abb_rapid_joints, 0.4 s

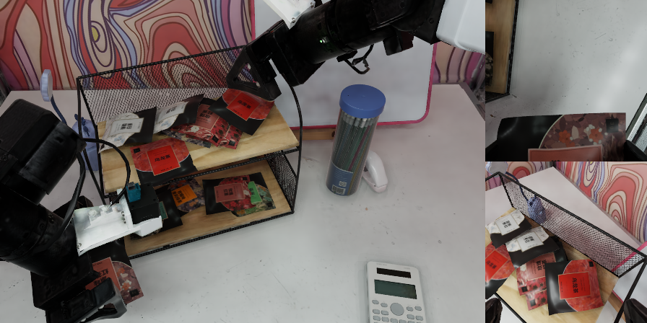R joints 29 97 94 -37 -19 -17, 393 -26 291, 49 64 -60, 81 -59 3, 94. L joints -31 61 48 -59 12 34, 172 160 138, 15 -34 -93, -91 -41 0, 82. Camera -65 -5 572, 70 1 -71, -1 -100 -2
T_ROB_R: MoveAbsJ [29.0,96.6,93.7,-36.8,-19.4,-17.5], vmax, fine, tool0;
T_ROB_R: g_MoveTo 94.0;
T_ROB_L: MoveAbsJ [-30.7,61.2,48.3,-58.9,11.6,33.9], vmax, fine, tool0;
T_ROB_L: g_MoveTo 82.0;

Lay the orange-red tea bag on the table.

T_ROB_R: MoveAbsJ [34.0,110.7,112.2,-47.8,-24.9,-26.3], vmax, fine, tool0;
T_ROB_L: MoveAbsJ [-21.9,56.4,36.4,-49.9,17.5,43.0], vmax, fine, tool0;
T_ROB_L: g_MoveTo 75.3;
